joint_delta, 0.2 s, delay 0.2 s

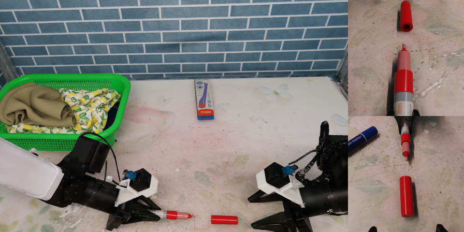R joints -8 86 30 -33 -60 -90, 205 -184 53, 11 86 -50, 99 -13 0, 51. L joints -28 109 42 9 54 53, 237 21 17, -12 -86 -50, -99 14 1, 16. Camera -65 -24 571, 74 -2 -67, -6 -100 -4

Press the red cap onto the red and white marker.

R513500491551499528499 L500500500500500500484
